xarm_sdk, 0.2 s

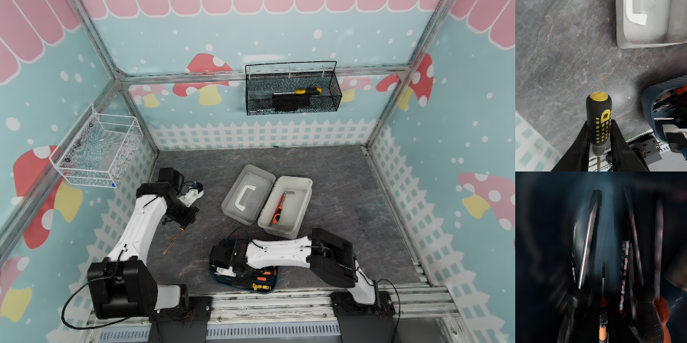R 95 91 17, 1 3 -100, 99 -15 0, 10. L 268 290 145, 17 -11 -98, -52 -85 0, 26. Camera -109 42 890, 62 -1 -79, -3 -100 -1
right.set_servo_cartesian([94.9, 91.4, 17.4, 180.0, -1.7, 81.6])
right.set_gripper_position(94)
left.set_servo_cartesian([267.5, 290.0, 145.1, 179.7, -11.9, -31.2])
left.set_gripper_position(239)

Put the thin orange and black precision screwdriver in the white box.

right.set_servo_cartesian([95.6, 91.2, 81.8, 179.7, -2.1, 81.6])
right.set_gripper_position(0)
left.set_servo_cartesian([267.5, 289.8, 145.0, 179.8, -11.9, -31.2])
left.set_gripper_position(0)
